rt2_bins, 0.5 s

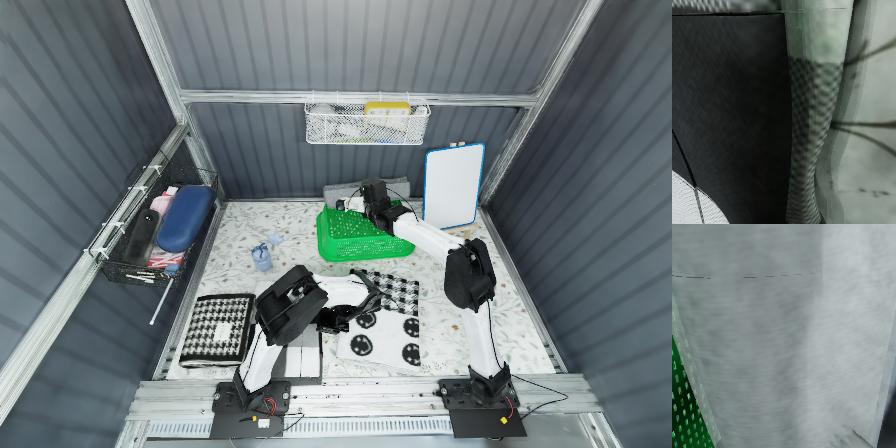R 574 -35 203, 91 4 -42, 41 11 90, 47. L 177 132 17, -1 55 -83, 1 -83 -55, 10. Camera -131 90 864, 65 -1 -76, -1 -100 1

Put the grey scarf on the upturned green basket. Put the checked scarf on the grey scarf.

0 89 125 100 124 178 127 154 128 128 128 128 128 128 255
